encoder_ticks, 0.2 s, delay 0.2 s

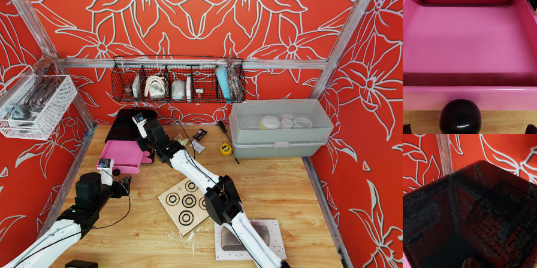R joints 46 152 146 -14 0 0, 520 210 198, 66 66 -35, 70 -71 0, 0. L joints -6 61 26 5 -3 -2, 335 278 143, 86 -4 -51, -4 -100 0, 92. Camera -74 -65 877, 66 2 -75, 2 -100 -1
2567,3780,3713,1886,2047,2049,0,1982,2745,2345,2100,2012,2030,92

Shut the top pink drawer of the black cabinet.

2566,3792,3700,1868,2046,2049,0,1991,2889,2437,2188,2024,2039,92
